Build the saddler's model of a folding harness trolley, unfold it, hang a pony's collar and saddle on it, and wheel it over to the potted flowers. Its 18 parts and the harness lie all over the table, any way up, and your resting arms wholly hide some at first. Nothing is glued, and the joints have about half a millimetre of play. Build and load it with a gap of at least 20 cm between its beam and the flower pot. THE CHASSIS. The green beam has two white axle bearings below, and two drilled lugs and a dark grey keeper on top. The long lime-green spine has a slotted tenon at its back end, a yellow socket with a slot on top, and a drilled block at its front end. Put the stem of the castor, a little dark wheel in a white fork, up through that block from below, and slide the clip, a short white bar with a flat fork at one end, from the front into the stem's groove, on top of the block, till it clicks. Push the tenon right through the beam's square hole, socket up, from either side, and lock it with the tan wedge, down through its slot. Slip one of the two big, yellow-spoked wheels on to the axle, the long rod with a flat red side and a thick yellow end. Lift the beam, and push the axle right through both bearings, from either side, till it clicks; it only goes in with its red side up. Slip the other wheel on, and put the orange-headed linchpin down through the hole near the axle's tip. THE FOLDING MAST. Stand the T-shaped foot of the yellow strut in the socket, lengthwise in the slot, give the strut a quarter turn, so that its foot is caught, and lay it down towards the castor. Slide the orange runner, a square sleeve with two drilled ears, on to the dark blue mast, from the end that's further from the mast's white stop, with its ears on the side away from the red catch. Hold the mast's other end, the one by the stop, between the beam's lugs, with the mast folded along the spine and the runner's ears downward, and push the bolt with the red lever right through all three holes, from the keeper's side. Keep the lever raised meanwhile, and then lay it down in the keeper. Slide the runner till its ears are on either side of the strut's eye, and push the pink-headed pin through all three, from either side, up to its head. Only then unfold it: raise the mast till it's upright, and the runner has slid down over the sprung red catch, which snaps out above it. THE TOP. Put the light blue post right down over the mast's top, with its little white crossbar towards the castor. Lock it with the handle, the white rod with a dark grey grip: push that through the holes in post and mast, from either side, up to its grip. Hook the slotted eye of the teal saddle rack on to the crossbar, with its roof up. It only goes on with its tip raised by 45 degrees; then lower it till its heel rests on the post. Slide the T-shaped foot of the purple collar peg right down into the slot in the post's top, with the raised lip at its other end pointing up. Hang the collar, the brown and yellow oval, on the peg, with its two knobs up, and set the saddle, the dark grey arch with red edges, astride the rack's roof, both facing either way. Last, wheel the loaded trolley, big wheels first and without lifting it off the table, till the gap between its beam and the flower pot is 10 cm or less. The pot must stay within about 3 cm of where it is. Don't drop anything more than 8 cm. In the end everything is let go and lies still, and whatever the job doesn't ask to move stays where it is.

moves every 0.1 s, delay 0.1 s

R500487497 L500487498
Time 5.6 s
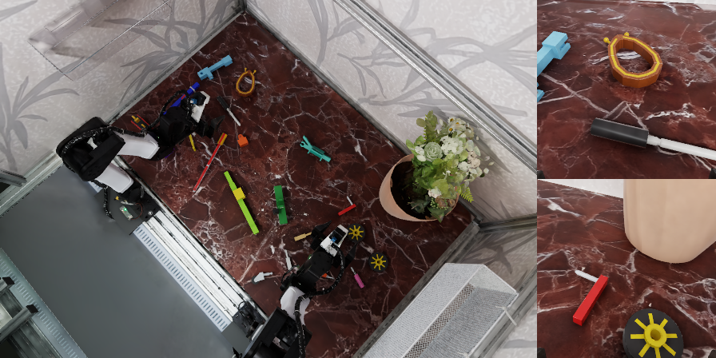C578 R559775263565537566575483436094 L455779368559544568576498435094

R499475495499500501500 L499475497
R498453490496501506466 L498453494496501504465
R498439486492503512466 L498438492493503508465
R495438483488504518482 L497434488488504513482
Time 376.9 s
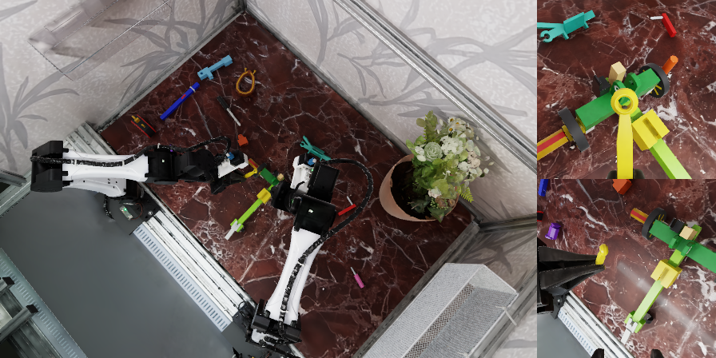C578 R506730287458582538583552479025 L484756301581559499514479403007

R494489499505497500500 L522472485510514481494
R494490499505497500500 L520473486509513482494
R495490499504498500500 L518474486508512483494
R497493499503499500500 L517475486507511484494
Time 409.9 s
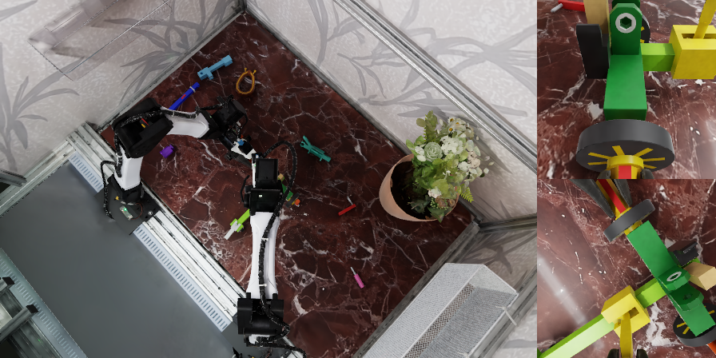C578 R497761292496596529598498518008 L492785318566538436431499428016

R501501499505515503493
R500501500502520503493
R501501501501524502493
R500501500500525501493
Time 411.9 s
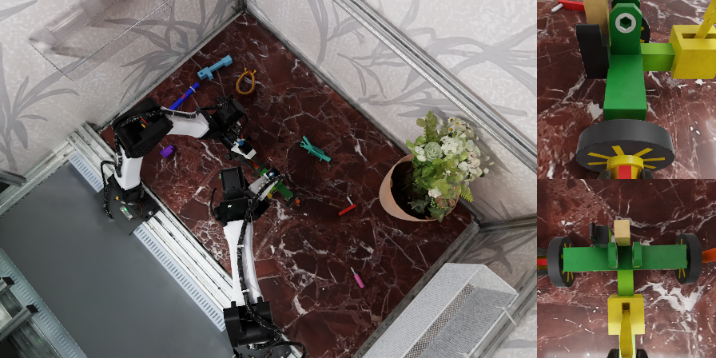C578 R496761290535587535569501428008 L492785318566538436431499428016

R493504495517503486493
R493505495516502486493
R493505495517502485493
R494506495517502486493
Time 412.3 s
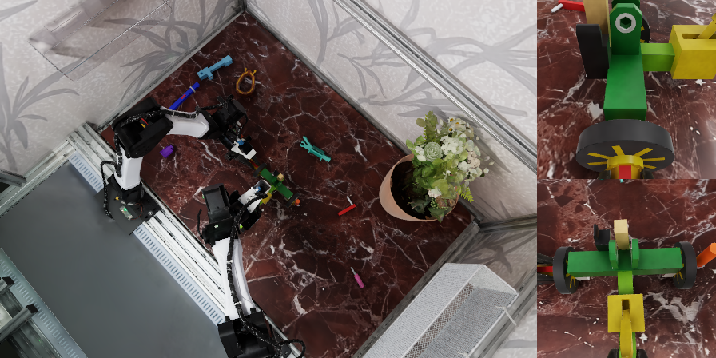C578 R493762287549572549569502427008 L492785318566538436431499428016

R494507496517502486493
R495507496517502486493
R495508497516501486493
R496507497515501487493
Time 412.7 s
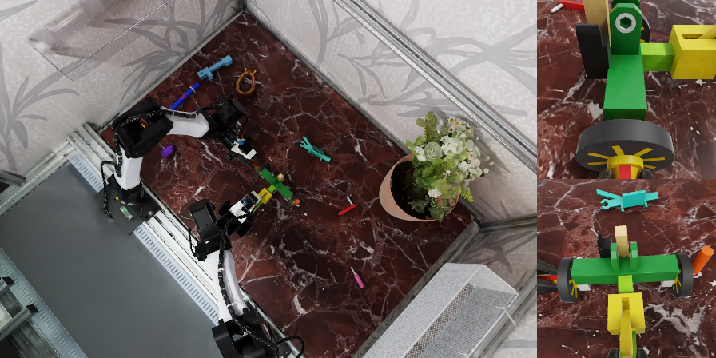C578 R490764284560553560569504427008 L492785318566538436431499428016

R497505499511501490493
R497505500509501490493
R497506501509500490493
R497506500509500489493
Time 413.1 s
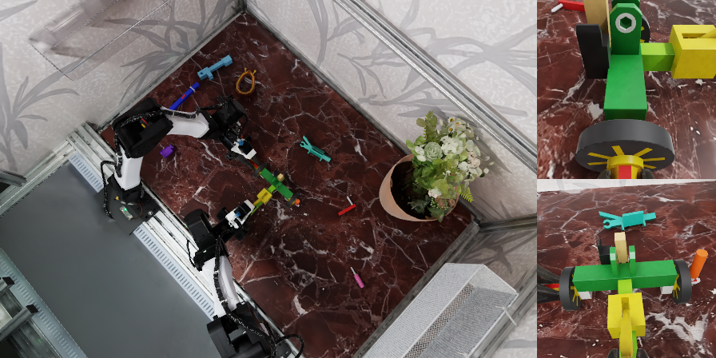C578 R489766283565538566569507428008 L492785318566538436431499428016

R497506500509500489493
R498506501509500489493
R499504502506500492493
R499502503502500495493
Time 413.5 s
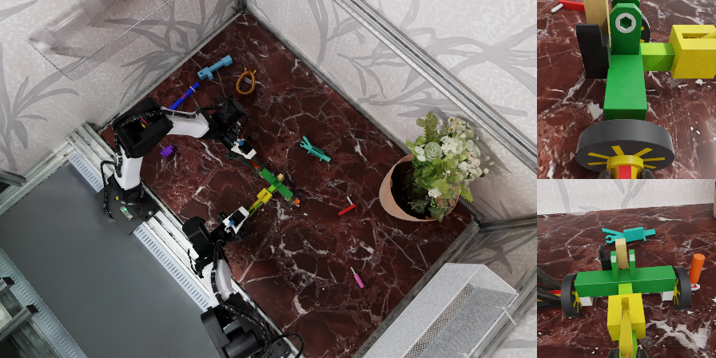C578 R488768282568524569569508428008 L492785318566538436431499428016

R499500504
R500500503
R500501503
R500501503
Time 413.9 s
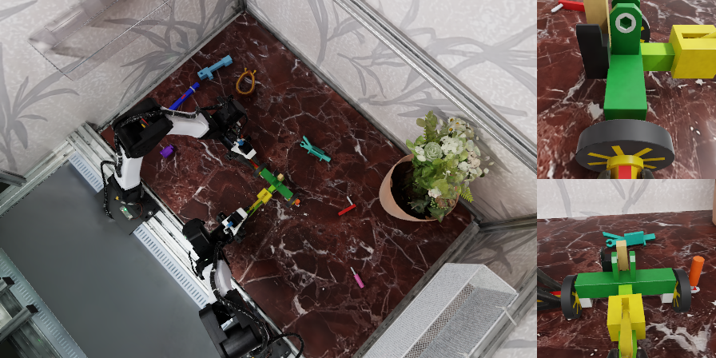C578 R488768282569522569570507429008 L492785318566538436431499428016

R500500503
R499500503
R499500502
R499500502
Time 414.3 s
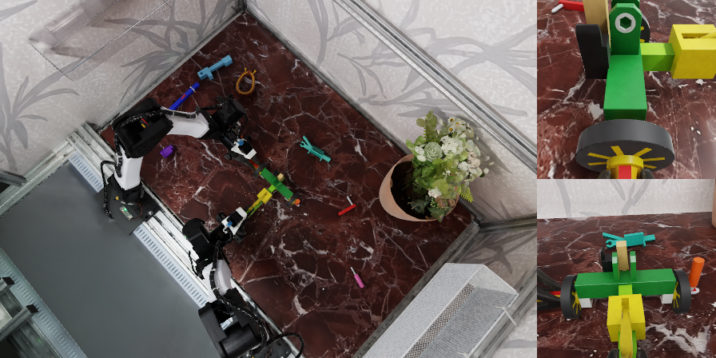C578 R488768282569521569570506429008 L492785318566538436431499428016

hold
hold
hold
hold
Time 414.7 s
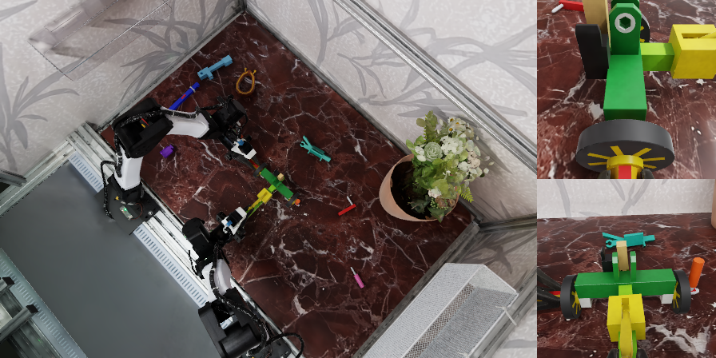C578 R488768282569521569570505428008 L492785318566538436431499428016

R499500501501500501521
R499500501501500501521
R500499501501500501517
R500495502503500501500
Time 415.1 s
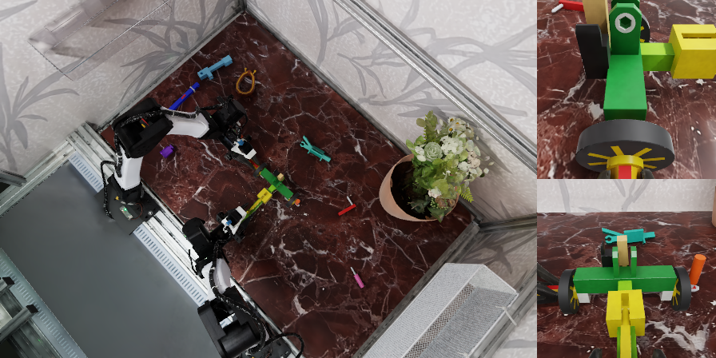C578 R488770282569522569570503429027 L492785318566538436431499428016

R500494502504501502500
R500494501504501502500
R500494501504501502500
R500495501503501501500
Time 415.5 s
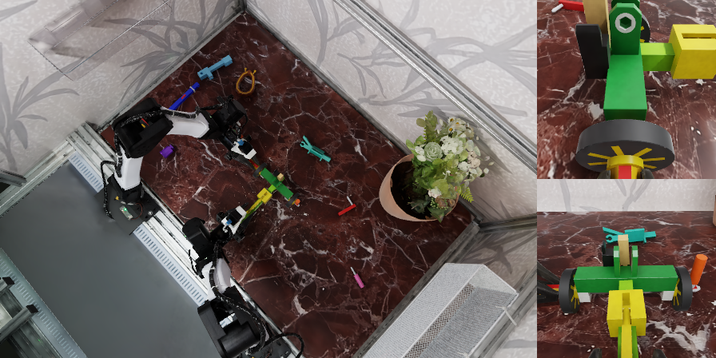C578 R488770282569522569570502429027 L492785318566538436431499428016

R499494499503501501500
R497495497
R496495495
R496494494
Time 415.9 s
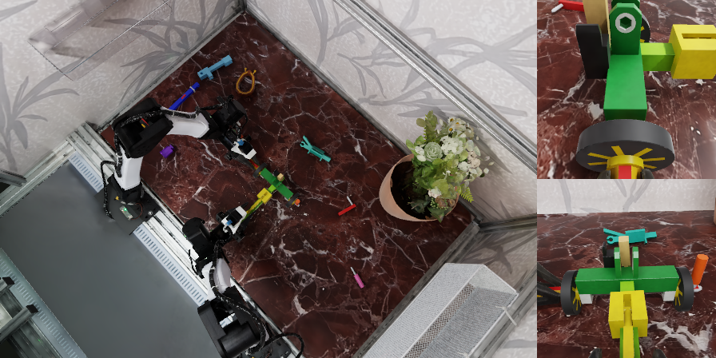C578 R488770282569522569570504429027 L492785318566538436431499428016

R494493492
R493492492
R493492491
R494493491
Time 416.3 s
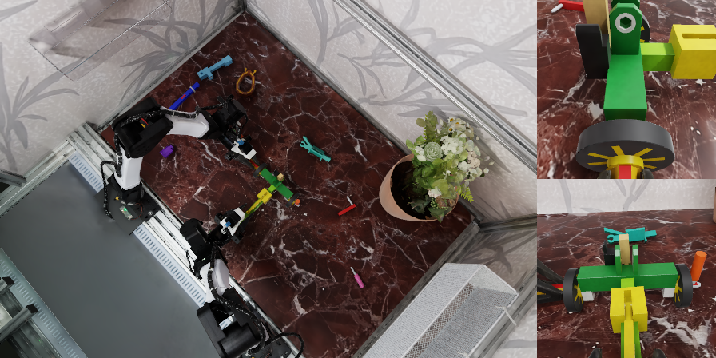C578 R486769281569523569570505429027 L492785318566538436431499428016

R494493491
R494493491
R495493491
R495493490
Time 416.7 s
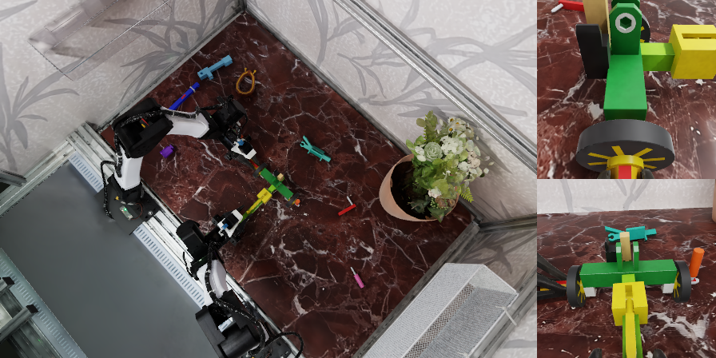C578 R485769280569523569570505429027 L492785318566538436431499428016

R496493492
R498493493
R499493495
R500493495
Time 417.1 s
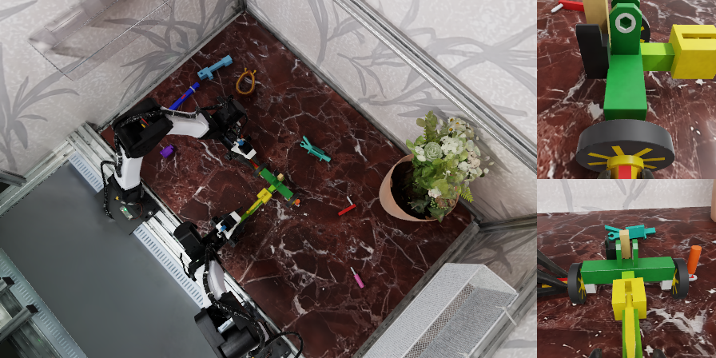C578 R484769279569523569570505429027 L492785318566538436431499428016

R499494496
R499493496
R499494497
R499496498
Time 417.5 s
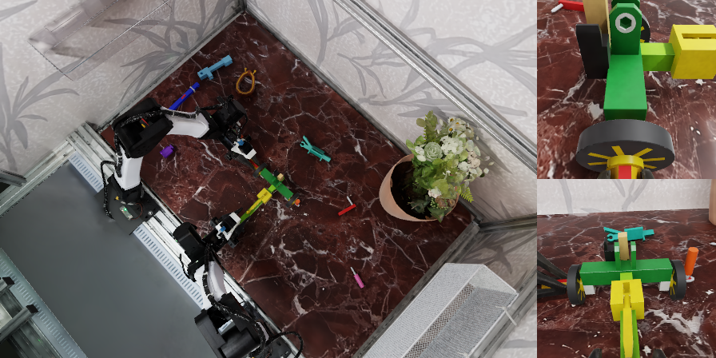C578 R484768278569522569570505428027 L492785318566538436431499428016

hold
hold
hold
hold
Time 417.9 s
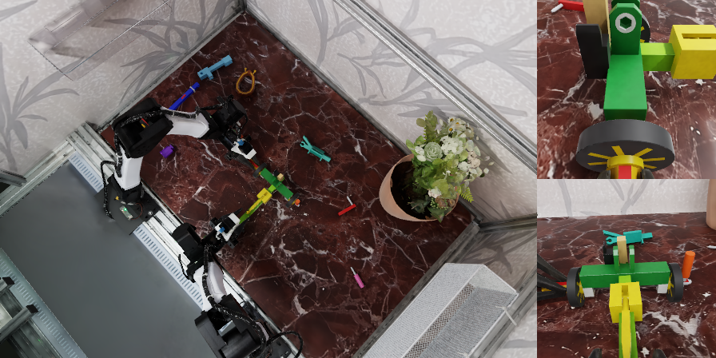C578 R483767277570521569569505428027 L492785318566538436431499428016

R507496497497501501500 L500500500500500500521
R514491494495503502500 L500500500500500500521
R528491494490505504500 L500500500500500500518
R539496497486506506500
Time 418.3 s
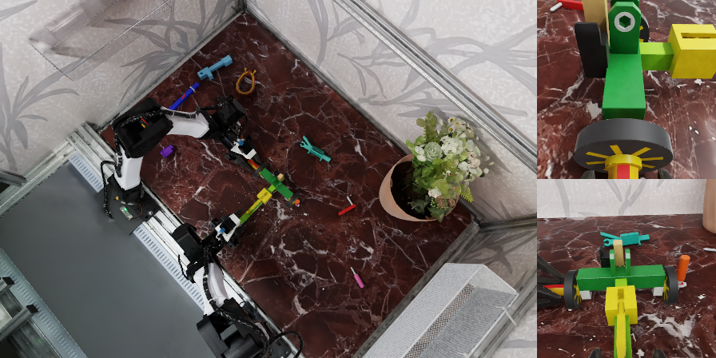C578 R485764277571522567568504427027 L491785317566539436431498428035

R539505497484505506500
R538512498482503506507 L500499502
R537514500482501507507 L499498504
R540513502482501508500 L498498506
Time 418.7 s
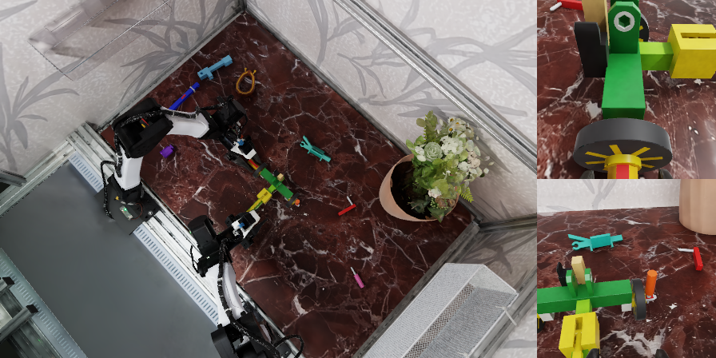C578 R498762276575532558561500421032 L491785317566539436431498428036

R542512503483501510500 L497497505
R539513504484500511500 L498495507
R538514505485499511500 L498495507
R537515505486498512500 L499493506
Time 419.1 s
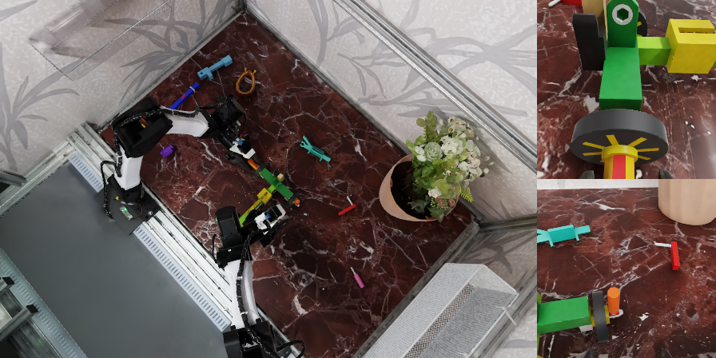C578 R514764276576545547555494417034 L490786318565539435431497428036

R537515505487497512500 L498493506
R537514506488497513500 L498493506
R537515506489497514500 L498491506501500497500
R536517507490497514500 L499491506501500497500
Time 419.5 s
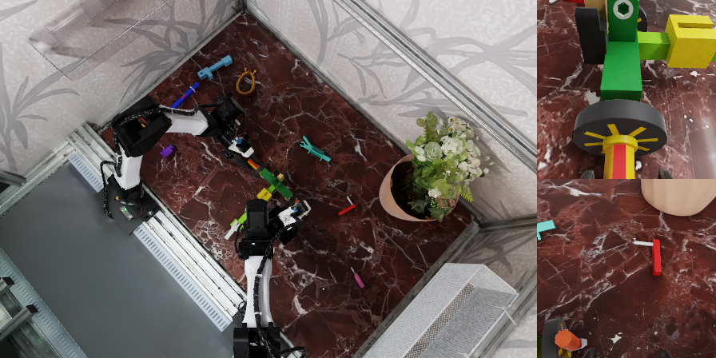C578 R528765276573557538551492415034 L489786319565540436431496428036

R536522506489497515500 L498490506501500497500
R535526505489497516500 L498489506501501496500
R535526505490497517500 L498488506501501496500
R533525505492497517500 L499487506501501496500
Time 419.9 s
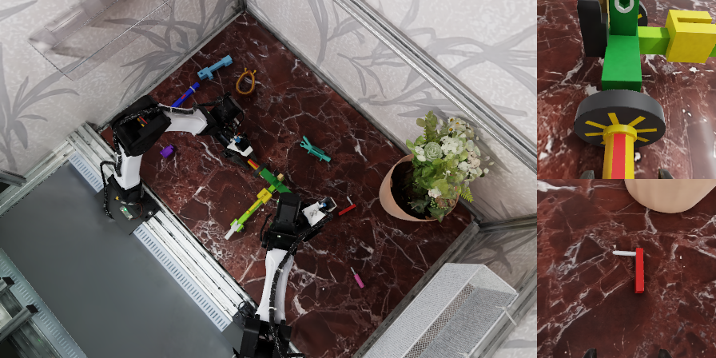C578 R543767276567567531548492413034 L488786320565540436431495427036

R520522505494496514500 L500488505501501496500
R515523504495496514500 L500488504501501496500
R513523504496496514500 L500488505501501496500
R514522505497497514500 L500487505501500496500
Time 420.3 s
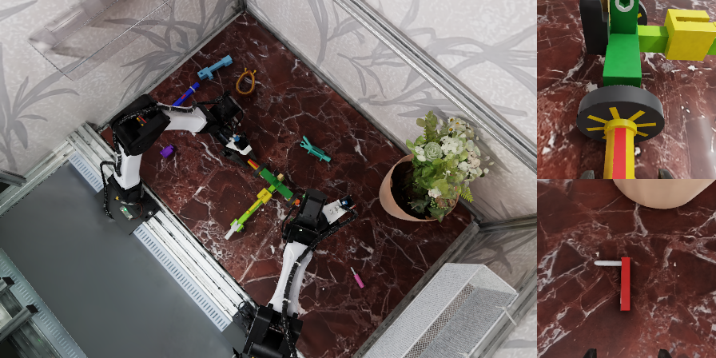C578 R552770277560576527547493412034 L487786321565540436431495428036

R515521503498498513500 L500487505502500496500
R510520503498498512500 L500487504501500496500
R505518504498497510500 L501487503501501495500
R503518504498497509500 L501487504502501495500
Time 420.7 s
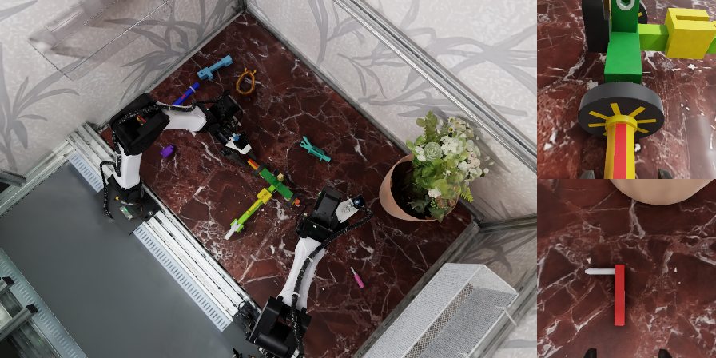C578 R558773277554581525546496411034 L487786321565540436431495427036

R502519504499497508500 L501487503502501495500
R503519505499498508500 L502487503502500495500
R504520505499498509500 L503488503501500496500
R504519506500498508500 L502491502501500497500
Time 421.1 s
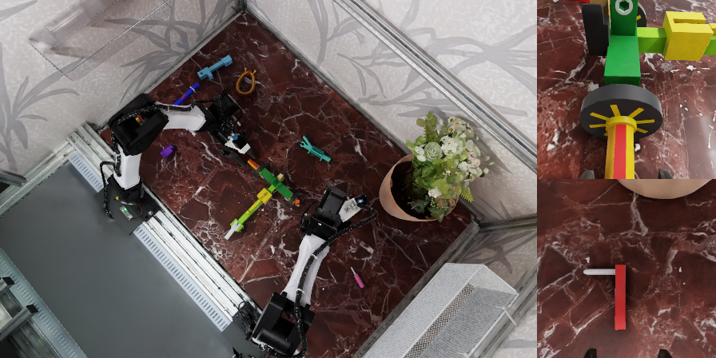C578 R559775278550583524547498412034 L486784322566540436431497428036

R502516505500498507500 L502496502
R500515503500498506500
R499513503500498505500
R500512503500498505500
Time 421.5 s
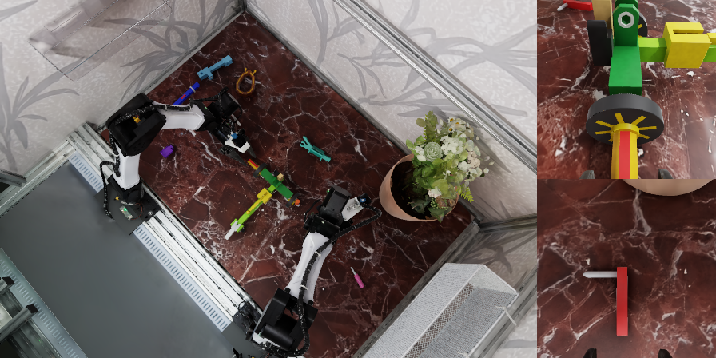C578 R559776278548585524546499411034 L487783322566539436431498428036

R500512503500498504500
R500512502500498504500
R500510502500499503500
R500506502
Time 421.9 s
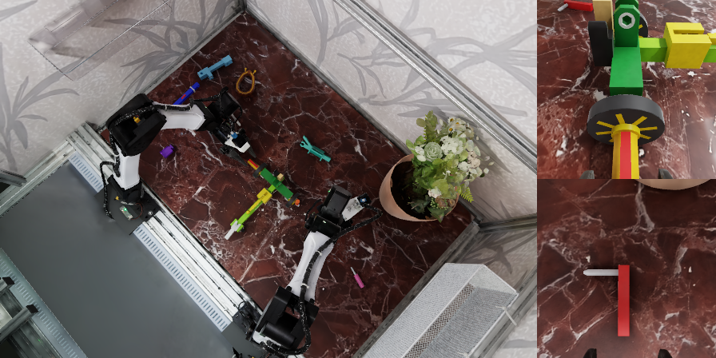C578 R559778278545586524547500412034 L487783322566539436431499428036

R500502502
R501500502
hold
hold
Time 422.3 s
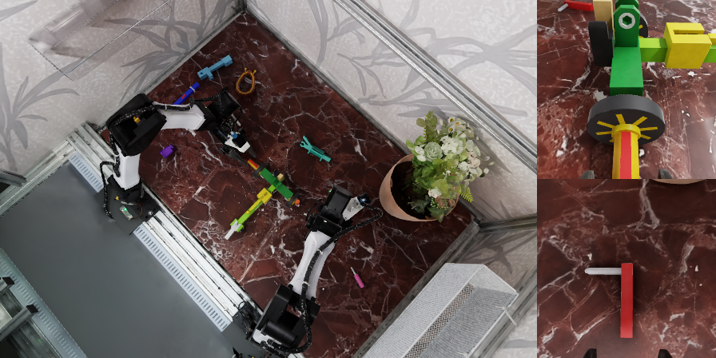C578 R559779279544586525548501412034 L487783322566539436431499428036

hold
hold
hold
R503507501
R507512504
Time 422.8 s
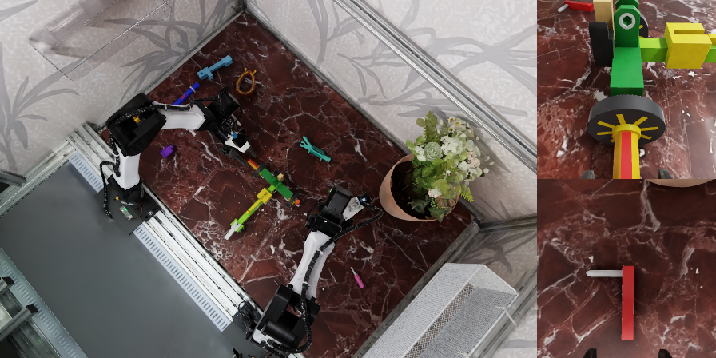C578 R560779279544586525548501412034 L487783322567539436431499428036

R509517505
R511518506
R508509507
R508506508
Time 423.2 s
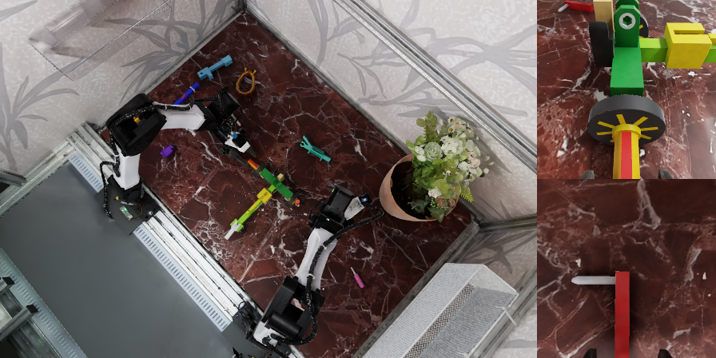C578 R562785279544587523547500412034 L487782322567539436431499428036

R507504509
R507505508
R506505507
R506505507
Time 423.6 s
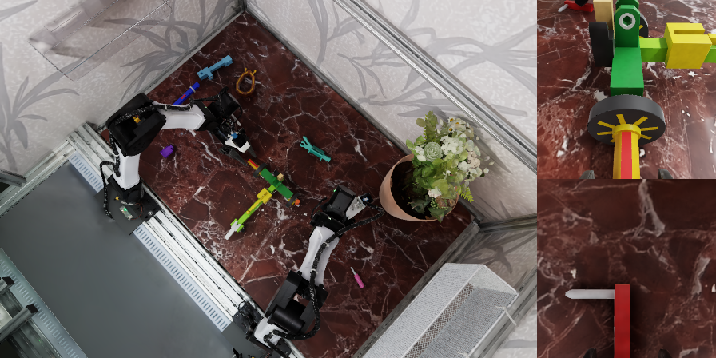C578 R564788280544587523547500412034 L487782322567539436431499428036

R506504507
R505503507
R504503506
R504502506
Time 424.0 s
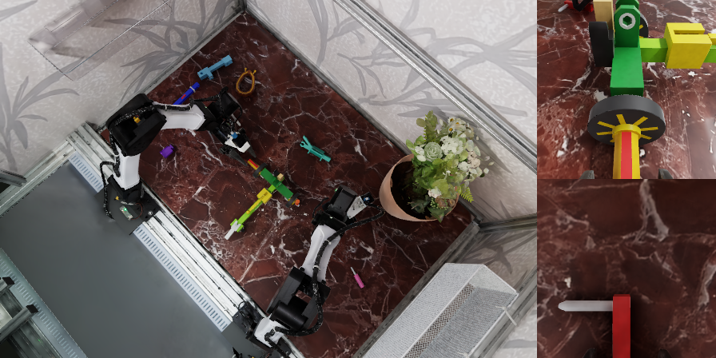C578 R565791281544587523547500412034 L487782322567539436431499428036

R504500505
R503499504
R502499504
R501499504
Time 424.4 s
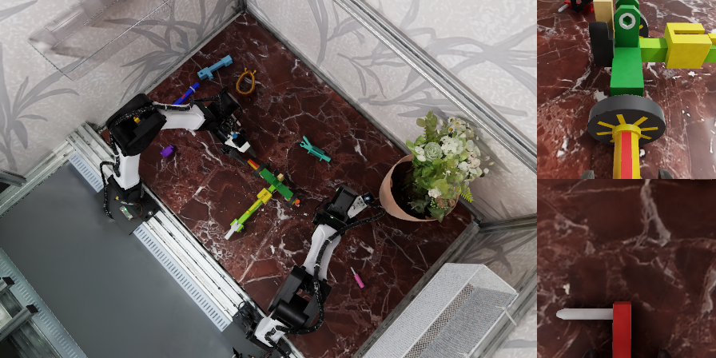C578 R566791282544586524547500412034 L487782322567539436431499428036

R500499504
R500499503
R500498503
R500499502
